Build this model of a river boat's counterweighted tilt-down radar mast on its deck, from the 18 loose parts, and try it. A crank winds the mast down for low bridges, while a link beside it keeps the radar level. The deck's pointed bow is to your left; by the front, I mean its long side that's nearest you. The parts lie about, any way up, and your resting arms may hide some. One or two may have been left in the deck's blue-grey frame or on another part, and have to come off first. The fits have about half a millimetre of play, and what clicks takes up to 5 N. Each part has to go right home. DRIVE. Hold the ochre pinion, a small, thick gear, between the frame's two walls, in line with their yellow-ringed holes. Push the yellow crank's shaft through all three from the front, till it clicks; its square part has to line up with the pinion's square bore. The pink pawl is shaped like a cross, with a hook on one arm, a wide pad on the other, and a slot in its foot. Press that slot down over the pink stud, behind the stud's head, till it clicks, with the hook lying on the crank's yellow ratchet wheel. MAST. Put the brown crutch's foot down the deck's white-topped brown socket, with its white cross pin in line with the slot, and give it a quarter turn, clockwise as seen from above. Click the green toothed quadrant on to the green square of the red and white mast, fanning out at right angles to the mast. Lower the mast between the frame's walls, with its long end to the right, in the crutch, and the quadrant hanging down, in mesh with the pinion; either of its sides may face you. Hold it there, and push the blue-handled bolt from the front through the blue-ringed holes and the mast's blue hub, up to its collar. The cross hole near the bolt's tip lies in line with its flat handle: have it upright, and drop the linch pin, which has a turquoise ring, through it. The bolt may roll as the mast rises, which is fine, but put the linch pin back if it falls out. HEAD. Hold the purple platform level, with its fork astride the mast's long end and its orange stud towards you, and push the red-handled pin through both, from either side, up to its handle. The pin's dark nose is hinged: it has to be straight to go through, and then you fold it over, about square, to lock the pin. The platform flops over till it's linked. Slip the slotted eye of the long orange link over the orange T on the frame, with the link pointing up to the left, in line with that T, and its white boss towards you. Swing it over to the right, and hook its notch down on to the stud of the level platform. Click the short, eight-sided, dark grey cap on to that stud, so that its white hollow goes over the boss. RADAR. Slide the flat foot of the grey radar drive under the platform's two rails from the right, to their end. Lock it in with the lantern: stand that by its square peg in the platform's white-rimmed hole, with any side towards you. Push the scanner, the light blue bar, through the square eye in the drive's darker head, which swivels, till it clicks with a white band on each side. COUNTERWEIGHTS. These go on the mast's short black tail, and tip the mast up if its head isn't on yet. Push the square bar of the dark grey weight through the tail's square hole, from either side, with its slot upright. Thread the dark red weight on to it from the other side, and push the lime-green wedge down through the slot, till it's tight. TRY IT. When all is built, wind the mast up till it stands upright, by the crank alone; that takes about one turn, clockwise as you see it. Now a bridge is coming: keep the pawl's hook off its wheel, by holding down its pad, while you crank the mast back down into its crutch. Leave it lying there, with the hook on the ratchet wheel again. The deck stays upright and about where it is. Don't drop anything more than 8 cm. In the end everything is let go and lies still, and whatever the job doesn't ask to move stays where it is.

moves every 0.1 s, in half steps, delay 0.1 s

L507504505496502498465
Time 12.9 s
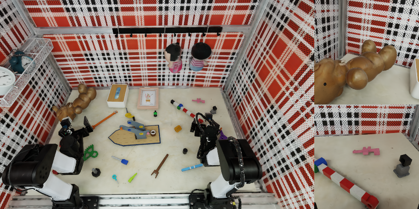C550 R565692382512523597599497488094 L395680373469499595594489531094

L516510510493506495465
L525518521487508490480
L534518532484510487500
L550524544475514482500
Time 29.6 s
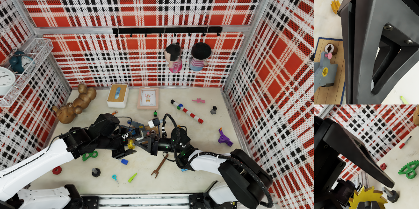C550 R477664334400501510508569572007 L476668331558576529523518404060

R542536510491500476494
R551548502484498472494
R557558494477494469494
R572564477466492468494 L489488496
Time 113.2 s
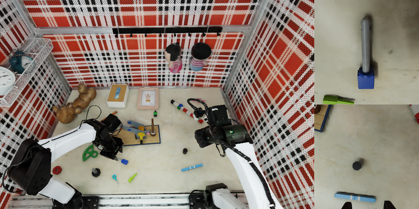C550 R547667342482587545592498540031 L453705334523597491540499591041

R484518516500490503500
R487520513498492501500
R486520512497494503500
R488520510497494503500
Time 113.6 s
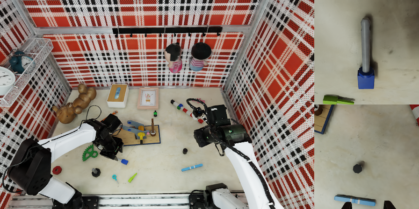C550 R547667343481587546591498541031 L453705334523597491540499591041

R488518507497494503500
R491510505
R494504502
hold
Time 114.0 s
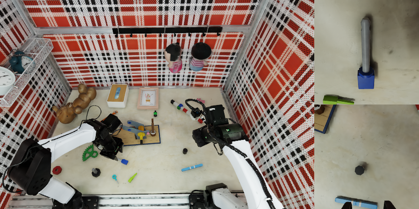C550 R545670344479587544590500543031 L453705334523597491540499591041

hold
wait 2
L504512499
L509524495
L515548493
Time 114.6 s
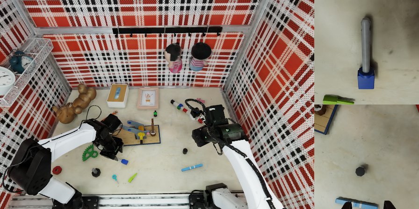C550 R545670344479587544590500544031 L453705334523597491540499591041

L518568490
L519570492
L522562498
L519542505
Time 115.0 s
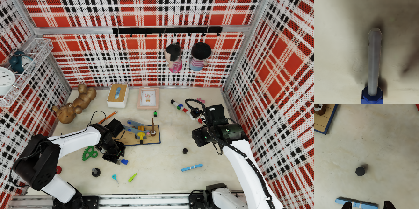C550 R545670344479587544590500544031 L454714332522597489541501591041

L517532504
L511520504
L507514499
L505510496
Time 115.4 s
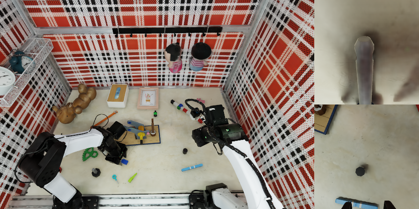C550 R545670344479587544590500544031 L456718333524597491540499592041

L502508493
L501508492
L501508492
L501506494
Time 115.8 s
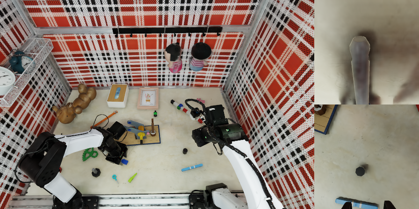C550 R545670344479587544590500544031 L457718333524597491540498592041

L500504497
hold
L500500500498500501460
L500498500498502501460
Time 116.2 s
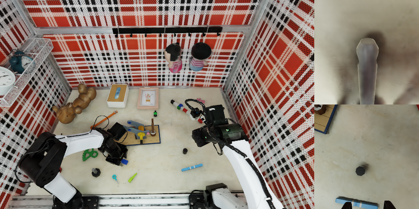C550 R545670344479587544590500544031 L457719332524597491540498592031

L501498502498502501480
L500498500498502501480
L500498500498502501480
hold
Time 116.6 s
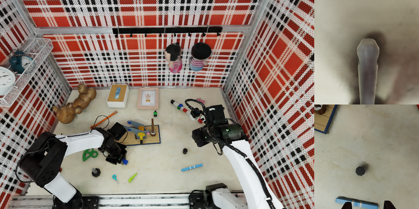C550 R545670344479587544590500544031 L457719332523597491540499592021

hold
hold
hold
hold
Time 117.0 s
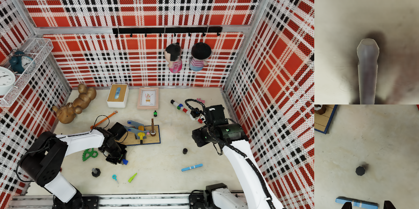C550 R545670344479587544590500544031 L456719332523597490540500592021

R484494508497500505500 L501490502
R469488516496500511500 L501480502
R426476530489498525500 L501456502503500497490
R394456544488498539500 L500434503
R352444550481498552500 L502396506507500489490
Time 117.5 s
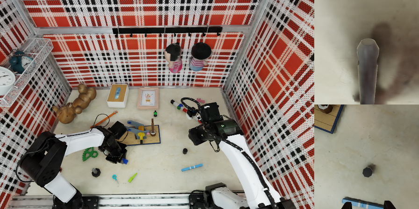C550 R539671346474589538589506546031 L457717332522597490540500592021

R331444550473500559500 L505368509509502482490
R319448539468500558500 L507348505514504476490
R316450528464502556500 L506342501513504471490
R342456514464502548500 L509336495516508463490
